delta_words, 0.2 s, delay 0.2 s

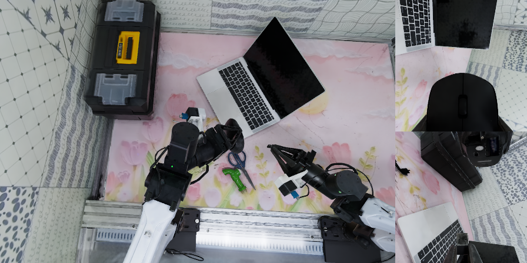R 230 661 104, -78 10 61, 23 -86 45, 13. L 91 599 133, 78 43 45, 36 -90 24, 57. Camera 836, 0 97 24, 100 0 0

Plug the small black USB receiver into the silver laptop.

R right 44 down 79 away 40 tipnear 37 cw 15 tipleft 12 close 13 L left 73 down 80 away 2 tipnear 25 ccw 6 tipleft 32 close 11
